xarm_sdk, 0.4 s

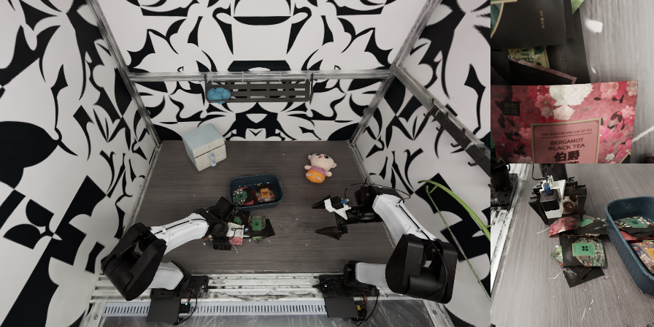R 183 -189 185, 7 91 -40, 100 -8 0, 86. L 190 132 22, 14 -29 -95, -98 9 -17, 87. Camera -124 71 883, 63 -1 -78, -1 -100 0
right.set_servo_cartesian([183.3, -188.5, 184.7, -179.8, -66.4, 85.2])
right.set_gripper_position(833)
left.set_servo_cartesian([189.6, 132.4, 22.0, -169.5, -15.5, -98.2])
left.set_gripper_position(839)

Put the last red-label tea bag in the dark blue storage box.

right.set_servo_cartesian([183.3, -188.5, 184.7, -179.3, -66.3, 84.7])
right.set_gripper_position(850)
left.set_servo_cartesian([189.3, 132.6, 17.0, -168.8, -15.0, -99.4])
left.set_gripper_position(796)
